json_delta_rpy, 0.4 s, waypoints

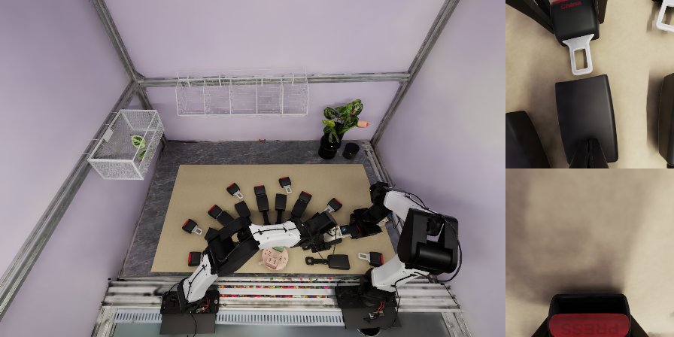R 231 -336 26, -6 23 -97, -97 -23 1, 50. L 197 -203 42, 18 -58 -79, -98 -9 -16, 0. Camera -111 69 912, 61 0 -79, -3 -100 -2

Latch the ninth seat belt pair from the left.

{"right": {"position": {"x": -4.5, "y": 13.5, "z": -2.5}, "rotation": {"roll": -2.1, "pitch": -0.4, "yaw": -0.3}, "grip": 0.37}, "left": {"position": {"x": -7.3, "y": 18.0, "z": -22.8}, "rotation": {"roll": 2.5, "pitch": 1.0, "yaw": 0.0}}}
